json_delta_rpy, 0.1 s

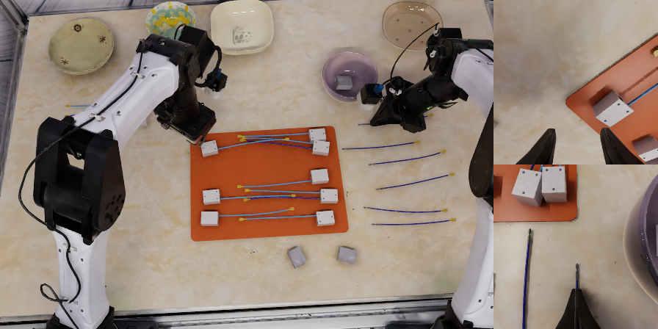R 437 -227 14, -3 57 -82, 100 5 0, 1. L 393 161 47, -5 2 -100, -57 -82 1, 42. Camera 6 12 853, 37 4 -93, 1 -100 -4

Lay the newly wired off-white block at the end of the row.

{"right": {"grip": 0.00}, "left": {"position": {"x": -1.8, "y": -3.6, "z": -2.3}, "rotation": {"roll": 0.0, "pitch": 0.0, "yaw": -4.2}}}
